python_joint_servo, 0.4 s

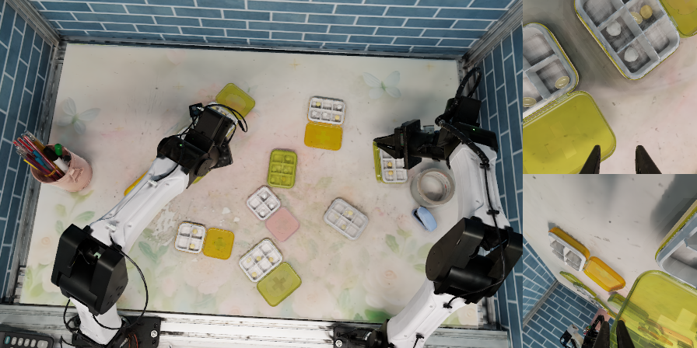R joints -14 128 103 -57 -45 54, 471 -301 82, 26 67 -70, -83 -22 -52, 6. L joints -27 120 94 -45 -5 -42, 429 99 64, 33 -7 -94, 24 -96 15, 26. Camera 174 -27 948, 23 1 -97, 5 -100 0
right.servo_j([-0.243, 2.236, 1.791, -0.995, -0.781, 0.946])
right.gripper.move(0.006)
left.servo_j([-0.471, 2.090, 1.634, -0.779, -0.083, -0.737])
left.gripper.move(0.026)

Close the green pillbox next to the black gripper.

right.servo_j([-0.243, 2.268, 1.795, -1.010, -0.820, 0.950])
right.gripper.move(0.000)
left.gripper.move(0.027)
